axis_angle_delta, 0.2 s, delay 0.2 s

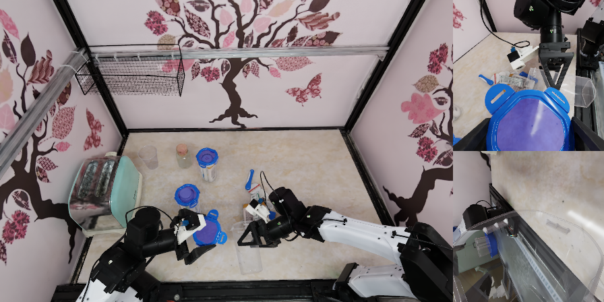R 127 -6 125, -20 81 -55, 17 -52 -84, 76. L 132 117 217, 35 -85 -39, -94 -33 -12, 86. Camera -124 55 875, 64 0 -77, -2 -100 -1

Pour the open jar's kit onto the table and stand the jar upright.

right position: 1.8 3.3 1.8; rotation: 0.40 -0.88 0.24 37.3; gripper: 6.4
left position: 0.0 0.0 0.0; rotation: 0.23 -0.95 -0.23 0.1; gripper: 7.6
